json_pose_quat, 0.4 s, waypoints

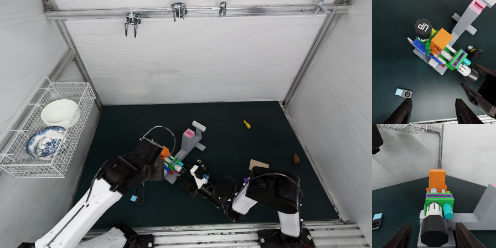R 236 79 123, 65 76 2, 76 -65 1, 57. L 210 192 223, 53 -11 -84, -5 -99 10, 59. Camera -129 82 875, 64 -2 -77, -4 -100 -1
{"right": {"position": [0.236, 0.079, 0.123], "rotation": [0.293, -0.634, -0.295, -0.652], "gripper": 0.057}, "left": {"position": [0.210, 0.192, 0.223], "rotation": [0.056, 0.960, -0.009, 0.274], "gripper": 0.059}}

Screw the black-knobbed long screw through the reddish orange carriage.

{"right": {"gripper": 0.017}, "left": {"position": [0.210, 0.192, 0.224]}}
